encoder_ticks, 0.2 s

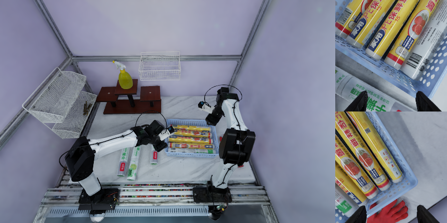R joints -9 104 97 -71 -8 -62, 383 -339 178, 21 11 -97, 79 -61 11, 62. L joints -51 101 73 -33 2 11, 266 -41 114, 27 -41 -87, -88 -47 -6, 62. Camera -119 -71 884, 63 0 -78, -1 -100 -1
1942,3230,3152,1240,1956,1344,62,1463,3196,2880,1677,2067,2170,62

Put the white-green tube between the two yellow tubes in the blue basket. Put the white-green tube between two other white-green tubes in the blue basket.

1993,3186,3089,1306,1966,1491,63,1452,3122,2816,1714,2004,2076,63
